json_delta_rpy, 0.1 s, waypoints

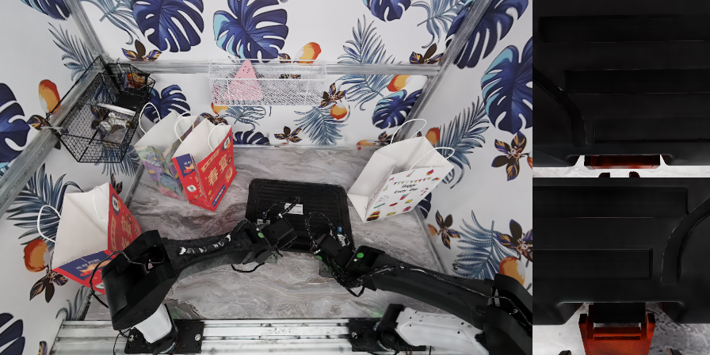R 191 -181 43, 41 -6 -91, -9 -100 3, 54. L 225 44 57, 35 -3 -94, -10 -99 -1, 13. Camera -73 44 808, 63 -2 -78, -1 -100 2

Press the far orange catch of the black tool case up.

{"right": {"position": {"x": 9.8, "y": 8.3, "z": 13.7}, "rotation": {"roll": 1.6, "pitch": -30.2, "yaw": -2.3}, "grip": 0.58}, "left": {"position": {"x": 4.9, "y": -3.5, "z": 2.8}, "rotation": {"roll": -0.9, "pitch": -1.4, "yaw": 0.1}, "grip": 0.13}}
